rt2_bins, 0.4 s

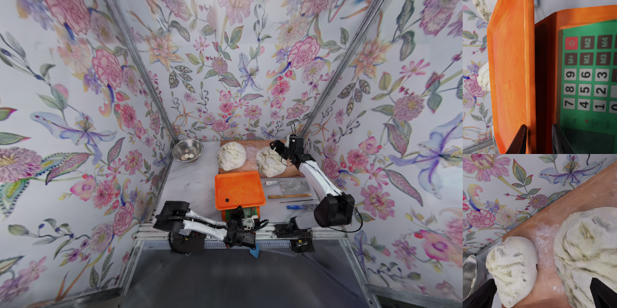R 440 -237 257, 80 23 -55, -18 -78 -60, 92. L 91 10 117, 82 -25 -51, -54 -4 -84, 23. Camera -127 59 893, 63 0 -78, 0 -100 0

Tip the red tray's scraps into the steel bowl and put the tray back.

0 128 128 128 128 128 128 0 118 140 145 129 128 127 68
